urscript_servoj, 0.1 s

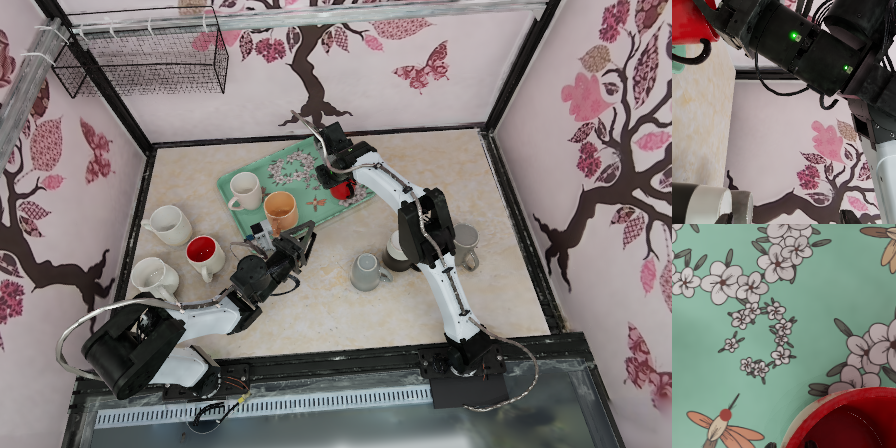R joints 29 138 123 -44 0 4, 520 -24 89, 45 24 -86, 42 -91 -3, 11. L joints -45 82 20 62 -2 -91, 286 34 191, 75 -66 -2, 2 -1 100, 44. Camera -130 -11 956, 49 -2 -87, -7 -100 -2
servoj([0.5063, 2.4049, 2.1447, -0.7759, 0.0030, 0.0634]) # right
rq_move(225) # right
servoj([-0.7849, 1.4314, 0.3439, 1.0746, -0.0422, -1.5941]) # left
rq_move(135) # left

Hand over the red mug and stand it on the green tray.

servoj([0.5065, 2.4089, 2.1453, -0.7893, -0.0005, 0.0650]) # right
rq_move(255) # right
rq_move(133) # left
